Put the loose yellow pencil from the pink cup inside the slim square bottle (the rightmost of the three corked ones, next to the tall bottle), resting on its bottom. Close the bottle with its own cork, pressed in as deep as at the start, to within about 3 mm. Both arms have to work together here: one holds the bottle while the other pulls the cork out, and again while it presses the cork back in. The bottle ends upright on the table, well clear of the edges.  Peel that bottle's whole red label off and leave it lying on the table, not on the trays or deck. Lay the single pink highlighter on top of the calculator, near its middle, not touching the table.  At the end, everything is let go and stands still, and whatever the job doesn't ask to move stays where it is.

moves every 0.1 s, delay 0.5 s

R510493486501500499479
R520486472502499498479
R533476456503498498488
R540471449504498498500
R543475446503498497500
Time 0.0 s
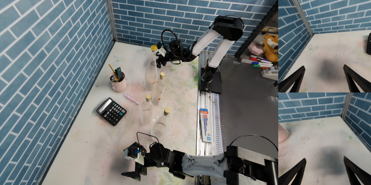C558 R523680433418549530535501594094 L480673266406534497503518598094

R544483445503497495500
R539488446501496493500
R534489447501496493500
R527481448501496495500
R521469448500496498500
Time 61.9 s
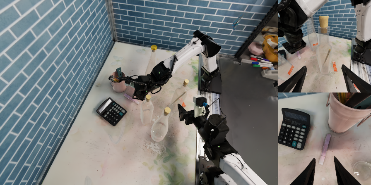C558 R492681359447584512530505595046 L556652332473522594596500528085

hold
R495509499499500501500
R491518500499501502500
R487526500499502503500
R485529501499502504500
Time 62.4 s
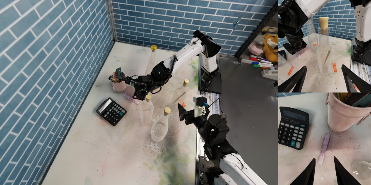C558 R493682360448584513530504595046 L556652332473521594596500528085

R485524501499502504500
R486518500498502505500
R487512501498502505500
R488510502498501505500
R491506503499501504484
R493503504499501503484
R494500503499501502491
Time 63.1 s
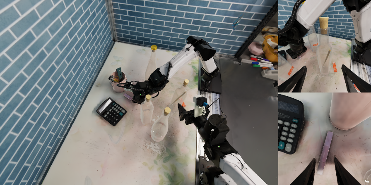C558 R490693359449585514530503595046 L556652332473521594596500528085

R495499503
R495499503
R495499503
R496499503500501502469
R497499501500500501469
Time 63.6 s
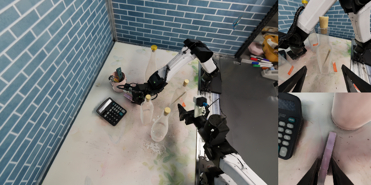C558 R489696359447583513531505595031 L556652332473522594596500528085

R498499500500500501484
R499500500500500500484
R500499500500500500484
R500485500
R500470500
R500455500
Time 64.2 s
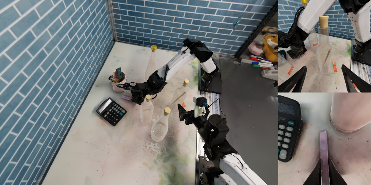C558 R487696360446583513532506595017 L556652332473522594596500528085

R498439499
R491435493500495502490
R485436488500490502490
R475454479502480500490
R470473472504472497490
R466493466506465495490
R468510464508462494490
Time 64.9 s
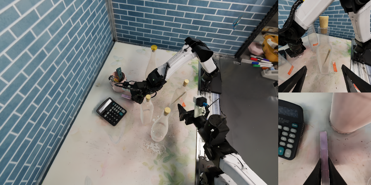C558 R487690359447584514532504595017 L556652332473522594596500528085

R473514464508460495490
R475507463507459498490
R477501465505460502490
R480499467504462504490
R490507475503470503490
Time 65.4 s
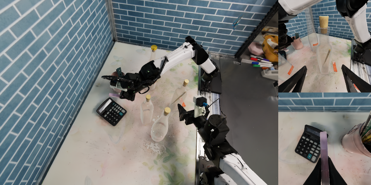C558 R473674352440580504513505599017 L556652332473522594596500528085

R496513481502477502490
R503511487501485500490
R502504489499490500490
R501501491498493500490
R500499492498494500490
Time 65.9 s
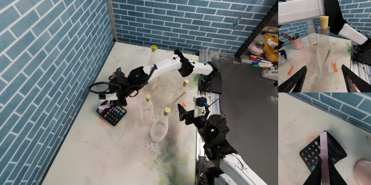C558 R459679340442580486471496596017 L556652332473522594596500528085

R500497493498495501490
R500495494497496501490
R501494495498497501490
R500494497
R500492498
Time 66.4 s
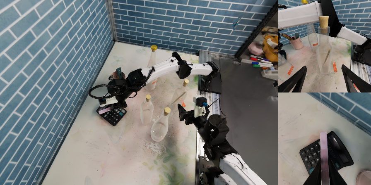C558 R458683337445581479456493589017 L556652332473522594596500528085

R499493499
R499493499
R499493500
R499493500
R499493500
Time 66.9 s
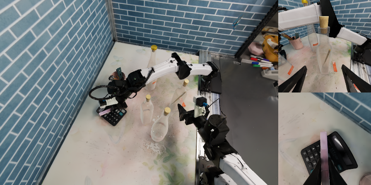C558 R458684336446581476453495588017 L556652332473522594596500528085

R499494500
R499494500
R499494500
R499494500
R499494500
R499494500
R500494500
R500496500
R500498500
R500502500
R501507500
R501507500
R501507500
